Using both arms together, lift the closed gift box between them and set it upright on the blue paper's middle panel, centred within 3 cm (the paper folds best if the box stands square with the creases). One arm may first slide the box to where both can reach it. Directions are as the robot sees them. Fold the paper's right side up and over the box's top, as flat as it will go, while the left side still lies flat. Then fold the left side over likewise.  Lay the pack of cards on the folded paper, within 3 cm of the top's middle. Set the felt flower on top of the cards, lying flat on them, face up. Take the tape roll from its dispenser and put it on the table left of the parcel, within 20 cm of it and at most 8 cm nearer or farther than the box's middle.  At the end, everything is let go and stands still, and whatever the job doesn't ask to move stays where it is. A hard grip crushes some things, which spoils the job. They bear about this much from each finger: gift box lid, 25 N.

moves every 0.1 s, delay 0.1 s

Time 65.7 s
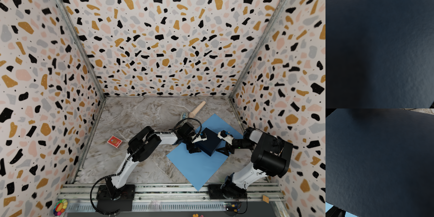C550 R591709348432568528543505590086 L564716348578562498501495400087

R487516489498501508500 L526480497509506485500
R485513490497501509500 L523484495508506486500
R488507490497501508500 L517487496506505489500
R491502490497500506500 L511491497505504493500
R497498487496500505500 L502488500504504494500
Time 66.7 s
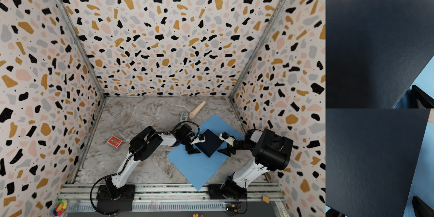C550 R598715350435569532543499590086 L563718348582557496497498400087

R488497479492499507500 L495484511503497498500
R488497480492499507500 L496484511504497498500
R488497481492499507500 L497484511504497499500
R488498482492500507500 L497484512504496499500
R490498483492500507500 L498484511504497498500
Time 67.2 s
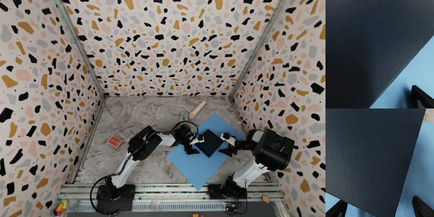C550 R598714349434569531543500590086 L561718348582558495496497400087

R491498486493500506500 L499485511504497498500
R492499488495500505500 L503485510504498497500
R493500492496500504500 L505486507504499497500
R495500495498500502500 L506489504504499497500
R497500497 L506491503503500497500
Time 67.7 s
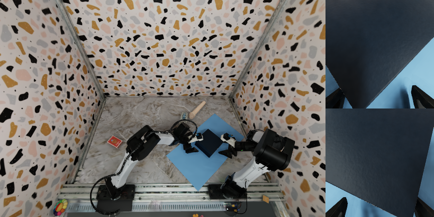C550 R596713346431567527542507590086 L560716350581559498499498400087

L506493502502500497500
L505494501502501497500
L505495501
L503496501
L503497501
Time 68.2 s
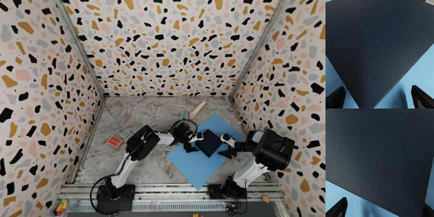C550 R596714345431567526542509590086 L560715351582557500500500400087

L502498500
L501499500
L501499500
hold
hold
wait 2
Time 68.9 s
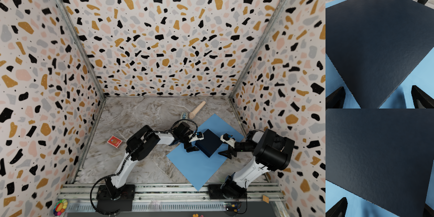C550 R596714345431567526542509590086 L561714351583556500500501400087

hold
hold
R513497495497500500508 L485498499500502501508
R525495488494499500508 L469495499501503501508
R543494496487504496505 L445500491502504510505
R553497505481507491500 L427508484502504519500
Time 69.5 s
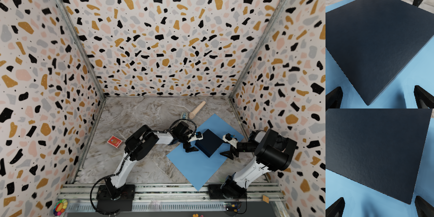C550 R600712344431567528545509589093 L557712351583556499497502400094

R548500524476511482500 L434512464510512534500
R542502538471516476500 L446516445517520547500
R532503547468518471500 L456517435521527553500
R526505553466518468500 L460515432522531554500
R524505551466518468500 L457515441521532552500
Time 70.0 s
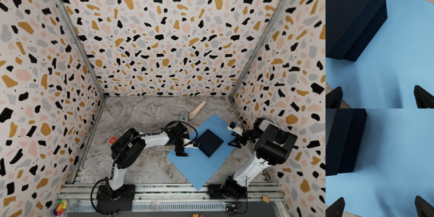C550 R616709360453586518558515580093 L543708337559580499474518405094

R524503546467518468500 L451517449521532552500
R523504542472515471500 L458516457519531546500
R521504539477512474500 L466516461518530542500
R516510530485508481500 L475529473511519530500
R512516522491504487500 L481540482506510520500
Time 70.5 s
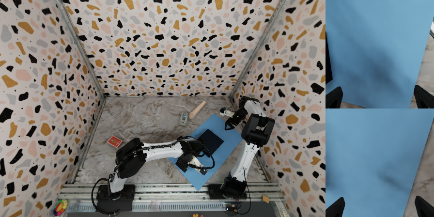C550 R622710386484599497573514567093 L541704316525597507430523432094

R508520508494502493500 L476544492501502516500
R508521504498501496500 L474544498499498514500
R507515503499500497500 L475539499498498513500
R506511503500500497500 L476533499499498512500
R505508503500500497500 L478528499499498512500
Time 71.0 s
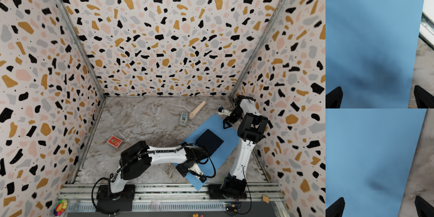C550 R623715389488599493575514565093 L540710313519598509425520437094

R505509503499500497500 L478527499499498512500
R504508501499500497500 L477526499499498512500
R504508501499500497500 L477526499499498512500
R504508501499500497500 L479523499499498511500
R504507500498500497500 L483516500499498508500
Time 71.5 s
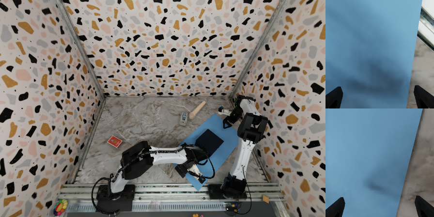C550 R623715390489599494575512565093 L538714312515599508424517437094

R503506499 L490506501500499505500
R502502499 L495500501
R501498501 L498499501
R500496501
R500496501
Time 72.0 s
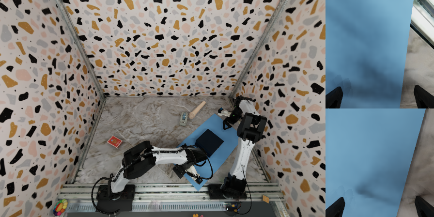C550 R624718389491599492576512564093 L535717313509599508424512437094

R500496502 L502499500
R500496502 L502498500
R500496501 L502499500
R500496501 L502499500
R500496501 L502499500
R500496501 L502499500
R500496501 L502499500
R495497506502498500500 L503499498500498499500
R491498510503496499500 L505500496499497498500
R491503509503497499500 L506505497
R492508507502497500500 L507510498500500498500
R496509504503499500500 L508512500
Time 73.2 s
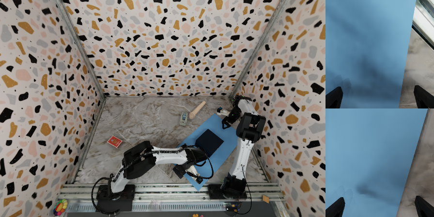C550 R622718391492599493574511566093 L535718313509599508425512434094

R498509501 L508511502
R494510496 L509509505
R491506494 L513510509500500498500
R487504490501500501500 L513510512
R482504486499500502500 L512510515500500499500
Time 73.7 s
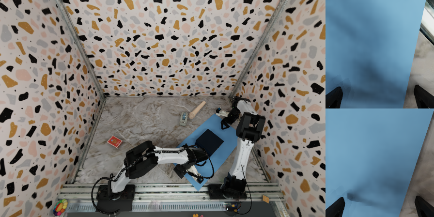C550 R622720391493600495574508567093 L536719313508599507426511434094

R481503485497500503500 L511509513
R481502485497500504500 L510509512502501498500
R484498484496500504500 L508509509502501498500
R484494481494500505500 L507508508503501498500
R484488483495500506500 L507509507503501498500
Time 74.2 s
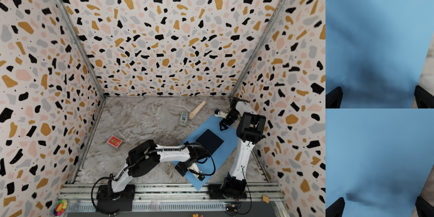C550 R619720389493600496574508567093 L538719315508599506427510433094

R483483485495499506500 L507508507503501498500
R486481487500500511500 L507508508503501498500
R488481489505501515500 L507509508503501498500
R486476486507501519500 L507508507503501498500
R483473482506501522500 L507508507503501498500
